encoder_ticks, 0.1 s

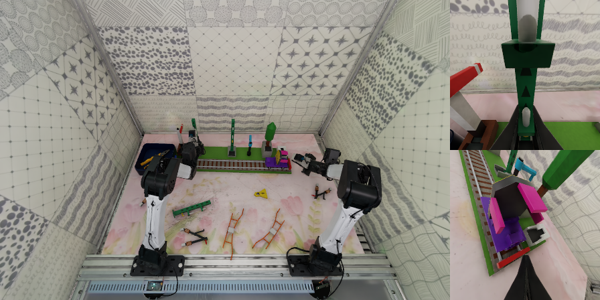R joints -19 115 63 5 -51 -77, 468 -324 72, 65 60 -46, 75 -42 51, 0. L joints -13 131 69 56 -11 0, 591 203 116, 100 -3 -9, -3 -100 0, 16. Camera -135 44 878, 64 0 -76, 0 -100 0
1830,3360,2759,2108,1466,1176,0,1895,3536,2835,2690,1921,2051,16

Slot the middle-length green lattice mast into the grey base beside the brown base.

1846,3365,2745,2143,1476,1194,0,1898,3523,2835,2661,1930,2048,38
